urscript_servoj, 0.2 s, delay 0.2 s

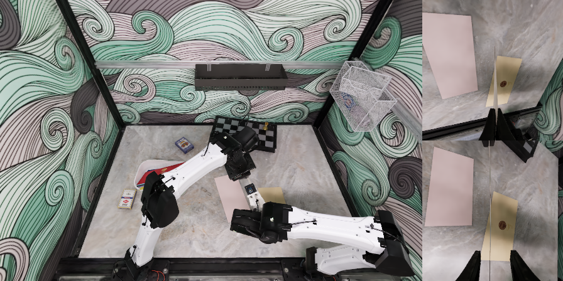R joints 74 77 60 -74 41 53, 164 -132 161, 64 -18 -75, 22 -89 41, 36. L joints -49 121 120 -69 11 -66, 292 -83 181, 9 -39 -92, 24 -89 40, 1. Camera -128 53 884, 65 0 -76, -1 -100 0
servoj([1.2953, 1.3451, 1.0468, -1.2829, 0.7194, 0.9199]) # right
rq_move(155) # right
servoj([-0.8488, 2.1087, 2.0947, -1.2002, 0.1875, -1.1586]) # left
rq_move(252) # left

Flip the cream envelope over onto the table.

servoj([1.2814, 1.3467, 1.0250, -1.2310, 0.6805, 0.8784]) # right
rq_move(255) # right
servoj([-0.8498, 2.1124, 2.0972, -1.2039, 0.1899, -1.1608]) # left
rq_move(255) # left
